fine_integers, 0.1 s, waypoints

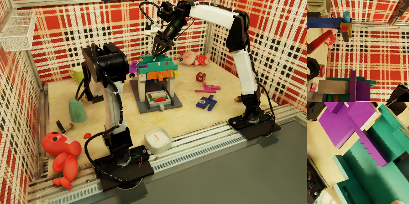R 321 33 269, -4 66 -75, 57 -61 -56, 29. L 355 203 205, 62 -79 -1, 1 0 100, 16. Camera -517 394 640, 75 -32 -58, -39 -92 0
32078,3264,26887,-23226,-7412,-2250,2857,35516,20270,20480,15109,5294,5106,1571

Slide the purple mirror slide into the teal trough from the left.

32102,3245,26832,-23182,-7393,-2288,2754,35488,20006,20556,15154,5218,5077,0
